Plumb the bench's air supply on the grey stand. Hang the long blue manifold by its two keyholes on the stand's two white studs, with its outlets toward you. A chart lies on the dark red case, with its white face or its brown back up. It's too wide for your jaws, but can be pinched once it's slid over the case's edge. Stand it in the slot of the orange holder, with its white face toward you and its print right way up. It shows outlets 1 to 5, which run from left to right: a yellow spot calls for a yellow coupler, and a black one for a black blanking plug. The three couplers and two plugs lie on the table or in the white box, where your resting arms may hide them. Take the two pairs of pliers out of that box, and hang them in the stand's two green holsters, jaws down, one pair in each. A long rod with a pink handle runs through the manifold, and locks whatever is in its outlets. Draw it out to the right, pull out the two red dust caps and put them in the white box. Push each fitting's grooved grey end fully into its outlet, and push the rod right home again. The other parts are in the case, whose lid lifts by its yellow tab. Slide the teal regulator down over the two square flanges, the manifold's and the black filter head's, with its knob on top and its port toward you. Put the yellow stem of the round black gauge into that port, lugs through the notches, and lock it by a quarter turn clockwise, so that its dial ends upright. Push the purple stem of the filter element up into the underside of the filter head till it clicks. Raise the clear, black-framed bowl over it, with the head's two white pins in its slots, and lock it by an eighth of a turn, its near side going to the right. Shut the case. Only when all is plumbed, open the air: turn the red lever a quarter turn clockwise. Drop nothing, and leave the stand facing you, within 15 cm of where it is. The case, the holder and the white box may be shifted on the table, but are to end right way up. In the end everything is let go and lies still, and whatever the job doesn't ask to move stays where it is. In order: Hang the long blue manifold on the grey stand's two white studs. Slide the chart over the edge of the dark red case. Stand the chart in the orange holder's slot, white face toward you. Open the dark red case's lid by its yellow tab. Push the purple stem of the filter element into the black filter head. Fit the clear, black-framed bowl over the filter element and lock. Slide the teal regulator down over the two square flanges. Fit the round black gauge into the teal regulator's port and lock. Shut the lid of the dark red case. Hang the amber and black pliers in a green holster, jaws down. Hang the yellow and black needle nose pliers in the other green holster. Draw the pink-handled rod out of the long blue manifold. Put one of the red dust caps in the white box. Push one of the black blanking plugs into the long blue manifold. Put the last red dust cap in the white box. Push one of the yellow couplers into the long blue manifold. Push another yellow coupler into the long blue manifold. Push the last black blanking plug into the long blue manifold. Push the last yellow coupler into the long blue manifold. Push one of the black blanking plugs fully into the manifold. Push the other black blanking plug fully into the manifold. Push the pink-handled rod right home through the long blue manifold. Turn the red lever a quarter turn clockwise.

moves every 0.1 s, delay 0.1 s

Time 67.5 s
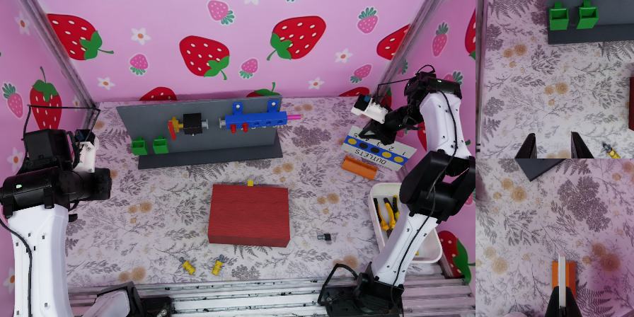C557 R594677388455586523546500589004 L420654334498587550600500504030

R503524507
R503518506
R502516505
R502515503
